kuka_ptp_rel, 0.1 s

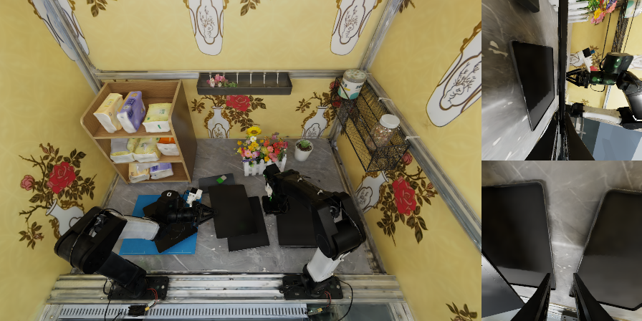R joints 21 96 62 -55 -8 15, 264 -182 56, -2 13 -99, 12 -98 -13, 31. L joints -26 90 21 43 50 -69, 243 48 101, 20 -94 -28, 5 -28 96, 7. Camera -136 -64 882, 64 1 -77, 0 -100 -1

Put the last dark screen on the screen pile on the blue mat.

R: PTP_REL {A1 1.29, A2 0.79, A3 -0.39, A4 1.21, A5 0.03, A6 1.05}
R: GRIP(30.2)
L: PTP_REL {A1 2.94, A2 -3.66, A3 -0.38, A4 -5.70, A5 1.43, A6 2.55}
L: GRIP(0.0)
